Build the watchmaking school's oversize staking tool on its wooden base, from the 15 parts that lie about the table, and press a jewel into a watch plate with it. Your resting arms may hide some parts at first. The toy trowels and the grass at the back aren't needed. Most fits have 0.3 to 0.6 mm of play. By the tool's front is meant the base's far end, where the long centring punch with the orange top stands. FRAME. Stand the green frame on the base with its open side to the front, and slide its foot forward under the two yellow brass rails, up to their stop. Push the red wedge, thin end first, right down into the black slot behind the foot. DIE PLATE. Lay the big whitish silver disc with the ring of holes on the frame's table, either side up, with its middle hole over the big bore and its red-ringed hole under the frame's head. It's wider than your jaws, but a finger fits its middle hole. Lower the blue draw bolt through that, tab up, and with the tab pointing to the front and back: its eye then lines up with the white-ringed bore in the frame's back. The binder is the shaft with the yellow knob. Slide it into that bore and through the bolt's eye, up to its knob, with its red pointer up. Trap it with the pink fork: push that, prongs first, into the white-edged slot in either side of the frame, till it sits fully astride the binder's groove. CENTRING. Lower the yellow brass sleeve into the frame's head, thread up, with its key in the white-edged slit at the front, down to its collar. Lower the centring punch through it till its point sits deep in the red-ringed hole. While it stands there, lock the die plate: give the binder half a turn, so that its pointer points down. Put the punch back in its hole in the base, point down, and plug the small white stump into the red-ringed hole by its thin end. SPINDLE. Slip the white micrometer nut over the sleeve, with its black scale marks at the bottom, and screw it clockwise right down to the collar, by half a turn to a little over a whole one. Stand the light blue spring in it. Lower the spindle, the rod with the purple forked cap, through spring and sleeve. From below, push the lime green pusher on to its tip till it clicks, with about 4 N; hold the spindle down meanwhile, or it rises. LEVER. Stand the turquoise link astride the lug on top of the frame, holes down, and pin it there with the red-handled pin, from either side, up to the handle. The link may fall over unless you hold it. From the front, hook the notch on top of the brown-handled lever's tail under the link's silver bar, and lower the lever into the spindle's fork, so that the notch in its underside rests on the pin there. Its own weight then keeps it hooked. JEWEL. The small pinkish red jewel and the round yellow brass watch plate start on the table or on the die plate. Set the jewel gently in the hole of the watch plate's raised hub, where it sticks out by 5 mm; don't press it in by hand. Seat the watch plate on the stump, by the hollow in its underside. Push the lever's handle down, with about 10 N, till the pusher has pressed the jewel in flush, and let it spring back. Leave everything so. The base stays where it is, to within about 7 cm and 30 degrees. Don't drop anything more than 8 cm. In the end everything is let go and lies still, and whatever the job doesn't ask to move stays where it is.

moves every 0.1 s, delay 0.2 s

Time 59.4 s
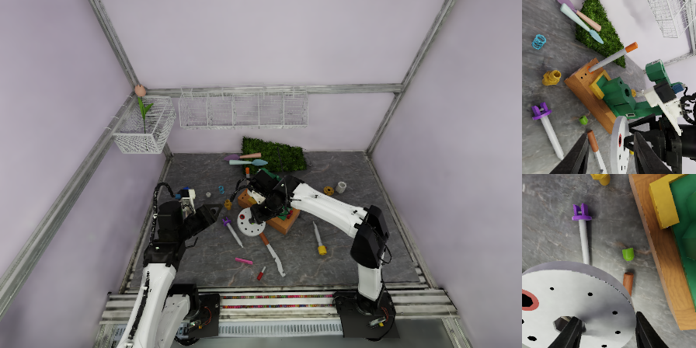C551 R493682345462592505578529556046 L464663344557535574558419494038

R485482505503501508490 L518516477497511486500
R485482505503500508490 L515512482498509489500
R487484504503500507490 L512510486498507491500
R491490503502500505490 L509510489499506493500
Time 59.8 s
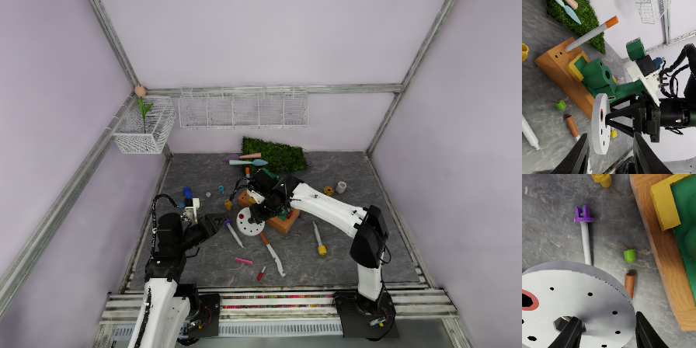C551 R491679346459591507577531556046 L469666337567528568546412490038

R496495501 L506511491499504495500
R499497501 L505513492499503496500
R500497500 L504513492498503497500
R500498500 L504513493498503497500
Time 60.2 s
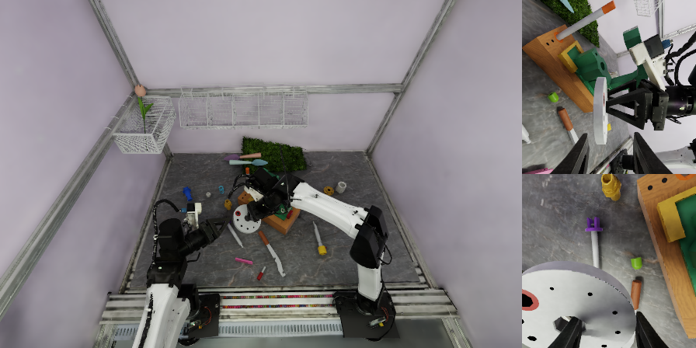C551 R489678346456590507576533556046 L470667335570525567543410489038

R501498500 L504513493498503498500
R501498500 L504512495498503498500
R501498500 L503510496498502498500
R501498500 L502509498
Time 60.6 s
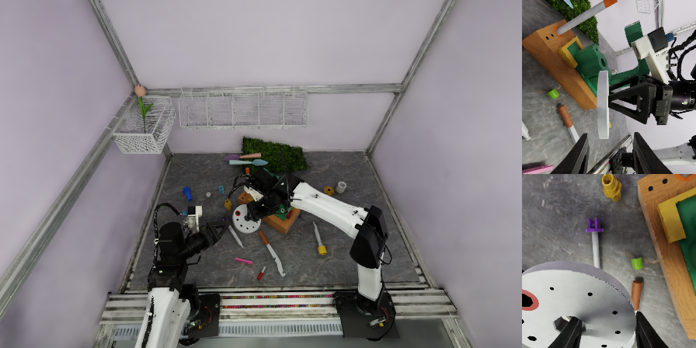C551 R489678346456589507576533556046 L470669333571524566542410488038

R501498500 L502508498
R501498500 L502508498
L502508498
L502506498
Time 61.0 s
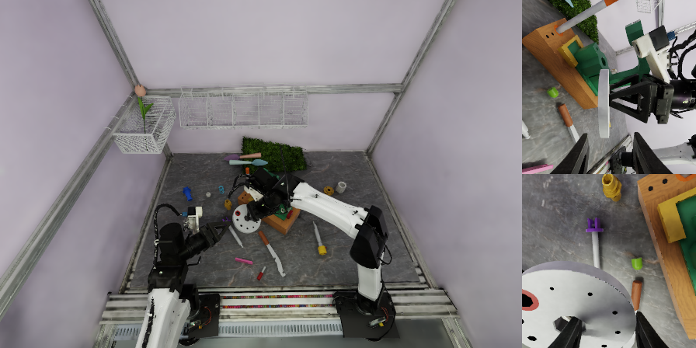C551 R489678346456589507576533556046 L470669333571524566541410489038

L501502499
hold
hold
hold
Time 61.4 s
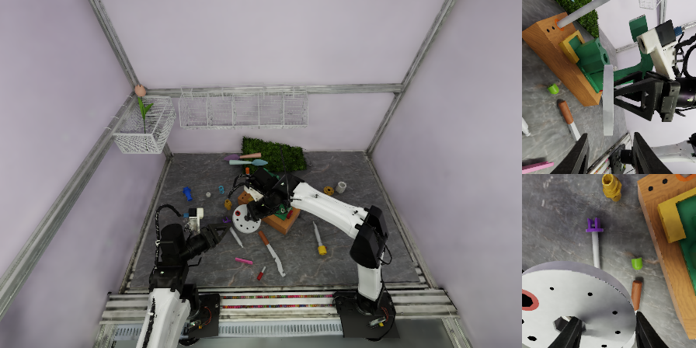C551 R489678346456589507576533556046 L471671332573524564540409489038

hold
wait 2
L502500507502498500500
L504499514503496500500
L508501518502495500500
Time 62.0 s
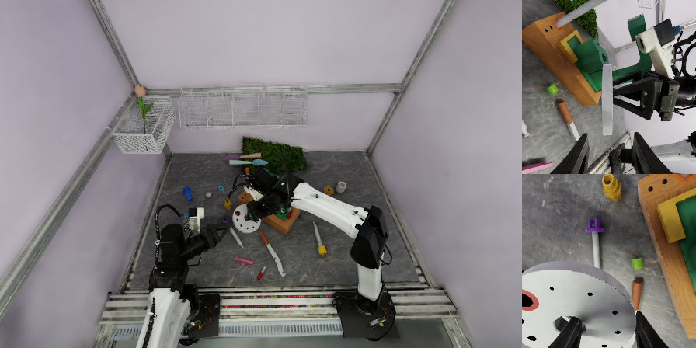C551 R489677346456589508576533556046 L471670332572524565540409489038

L509501520502495500500
L505500518502495500500
L503500516502495500500
L504499513502496500500
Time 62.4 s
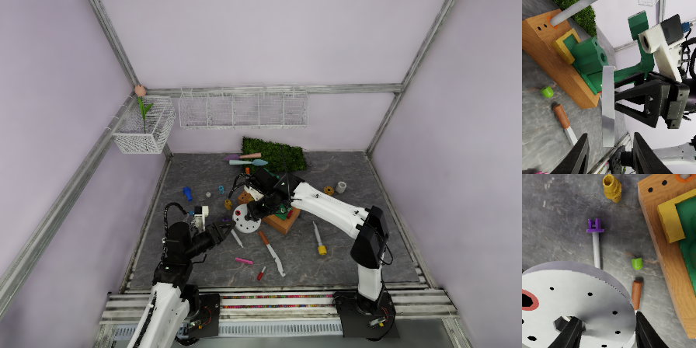C551 R489677346456589508576533556046 L475672336573524564539409489038

L506500510
L504501508
L502503507500498501500
L502505506498498501500
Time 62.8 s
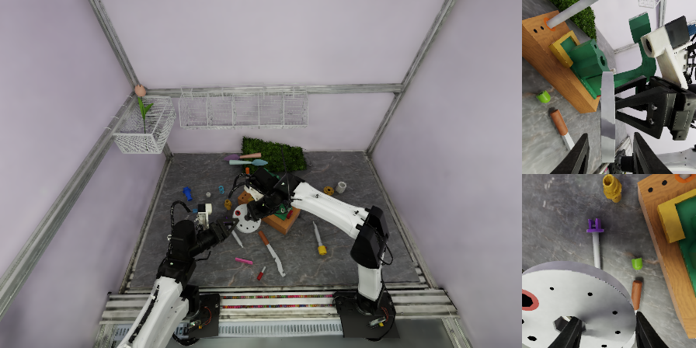C551 R489677346456589508576533556046 L477673338573523565539409488038

L503507504497499501500
L502505503
L500502503
L499501503
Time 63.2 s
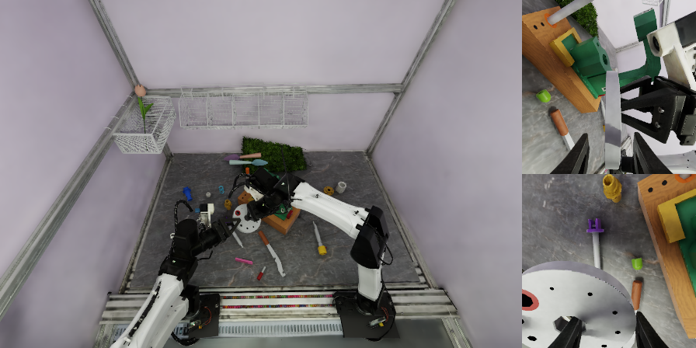C551 R489677346456589508576533556046 L478674338573525564540409490038

L499501503
L499501503
L499501503
L499501502
hold
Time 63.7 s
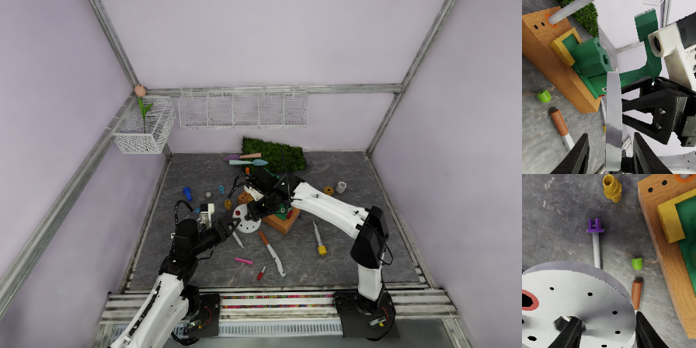C551 R489677346456589508576533556046 L478674339572525565540409490038

hold
L500499501500500500461
L500499500500500500461
L500500500500500500485
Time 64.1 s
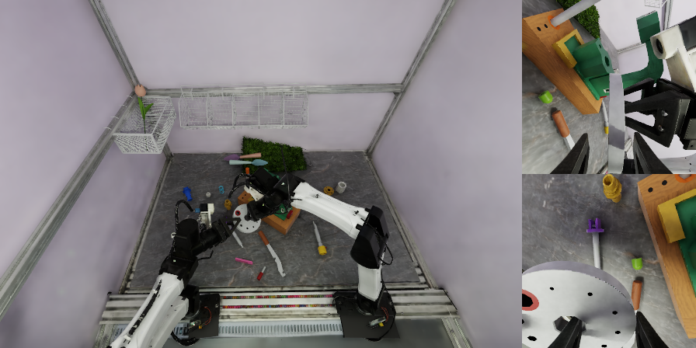C551 R489677346456589508576533556046 L478674339572525565540409490015

L499501500499500500488
L499501500499500500488
L500501500499500500488
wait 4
R499500500500500500514
R499500500500500500507
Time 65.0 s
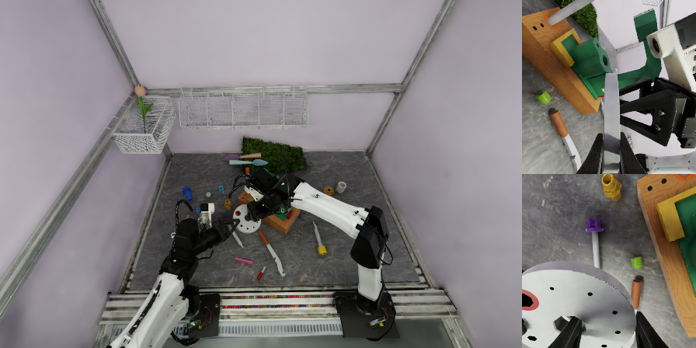C551 R489677346456590508576533556046 L479674339572524564540409490012

R499500501500500500506
L500496500
L500493500504500499490
L501493500504501499490
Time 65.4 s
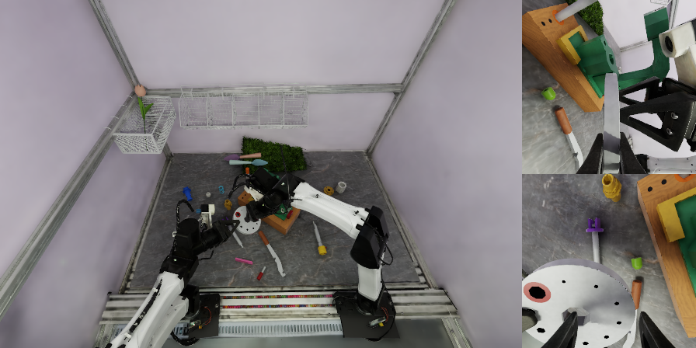C551 R489677346456589508576533556053 L478676339572528564541409494012

R500502499 L501494500503501500490
R500502499 L501495501
R501502500 L501495501
R501502500 L501495501
R501502500 L501495501
R500502499 L501496500
R500502499 L501497500
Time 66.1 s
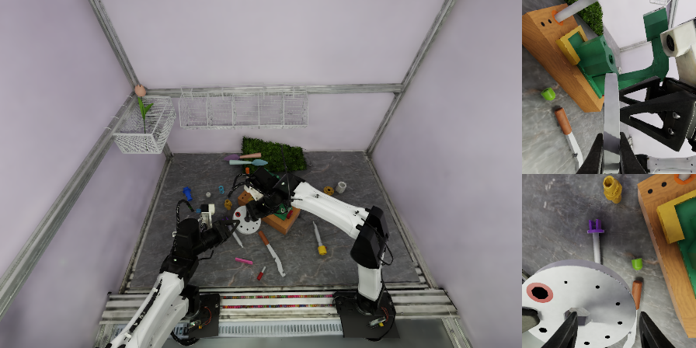C551 R489677346456589508576533556053 L478676339572527564541409493012

R501502500 L500497500
R501503500 L500497500
R501503500 L500498500
R500503499 L500498500
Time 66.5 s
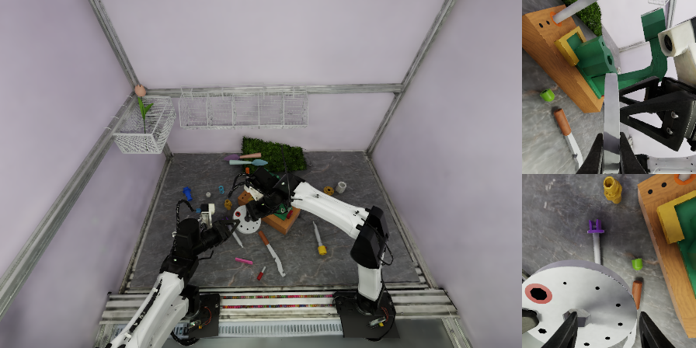C551 R489677346455589508576533556053 L478676339572527564541409492012

R500502499 L500498500
R501502499
R501502500
R501502500 L500498501
R500502499
R500502499
R500502500
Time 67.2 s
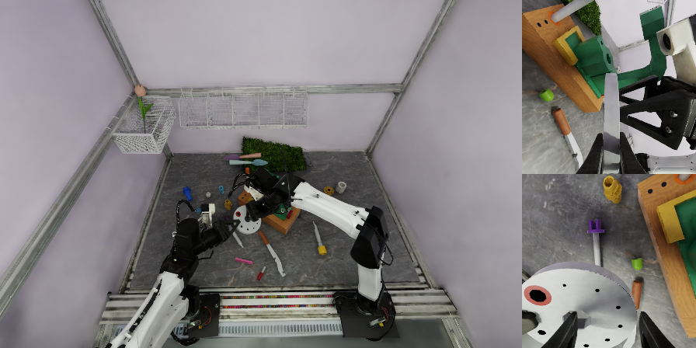C551 R489677346456589508576533556053 L479675339572526564541409491012

hold
hold
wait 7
R502500500
R504498500
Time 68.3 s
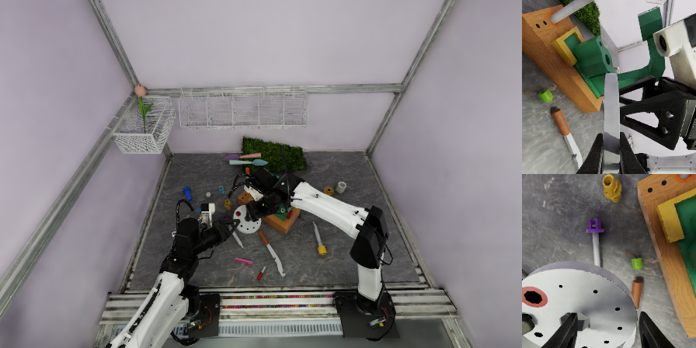C551 R489677346456589508576533556053 L479675339572526564541409491012

R507496498499500499500
R509493496
R513485495499500498500
R515477495
R512469498502500501500
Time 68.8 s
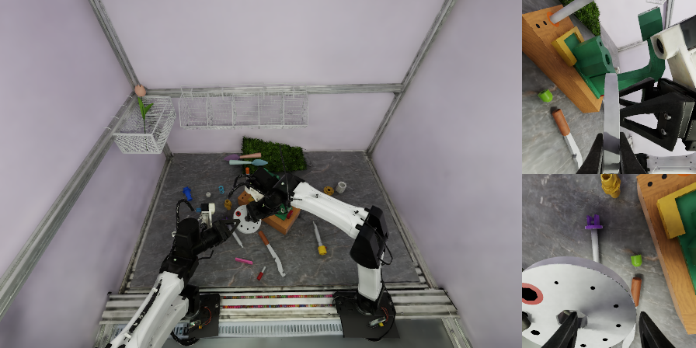C551 R491678345458591506577532555053 L479675339572526564541409491012

R509467500503500503500
R507471500504499504500
R506477499503499503500
R506482498503499502500
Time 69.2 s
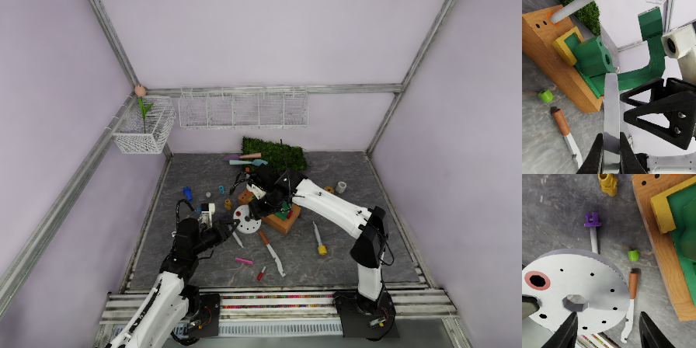C551 R492673346458591506577532555053 L479675339572526564541409491012

R505484498503499502500
R504485499503499503500
R503485499503499503500
R503486499503499503500
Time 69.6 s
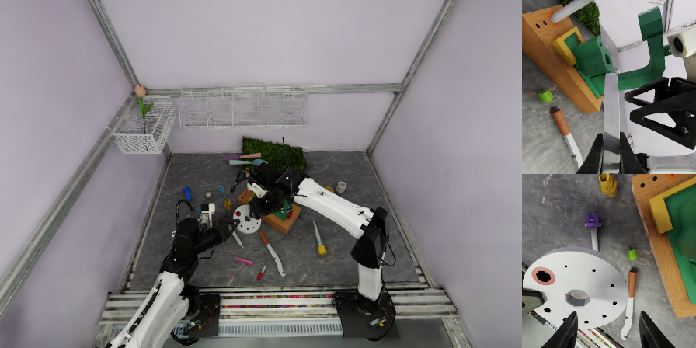C551 R493672345458591506577532555053 L479675339572526564541409491012

R502491500
R501497500
R500503500
R500504500
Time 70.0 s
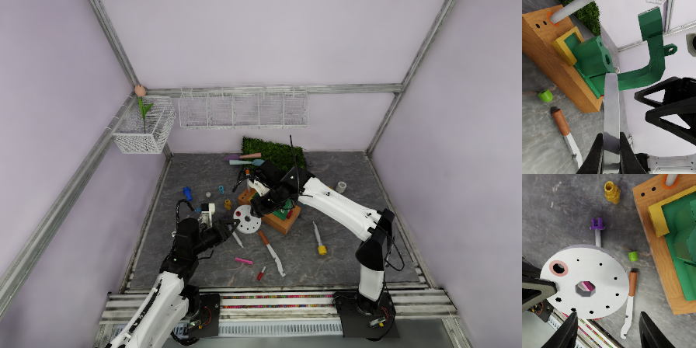C551 R494667345455589508576533557053 L479675339572526564541409491012

R500504500
R500504500
R500504500
R500503500
R499502501
hold
